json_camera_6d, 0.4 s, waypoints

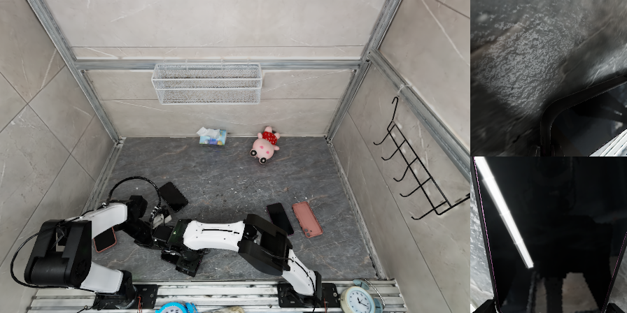R -143 377 808, 2 65 76, 32 -73 61, 72. L -275 343 844, 50 69 52, 80 -13 -59, 11. Camera 888, 0 -64 -77
{"right": {"position": [-0.143, 0.377, 0.808], "rotation": [-0.947, -0.233, 0.221, 0.321, -0.726, 0.609], "gripper": 0.072}, "left": {"position": [-0.275, 0.343, 0.844], "rotation": [0.342, -0.707, 0.619, 0.796, -0.132, -0.591], "gripper": 0.011}}

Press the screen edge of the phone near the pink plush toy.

{"right": {"position": [-0.137, 0.388, 0.820], "rotation": [-0.946, -0.210, 0.249, 0.321, -0.728, 0.606], "gripper": 0.072}, "left": {"position": [-0.274, 0.346, 0.842], "rotation": [0.343, -0.697, 0.630, 0.796, -0.141, -0.589], "gripper": 0.011}}
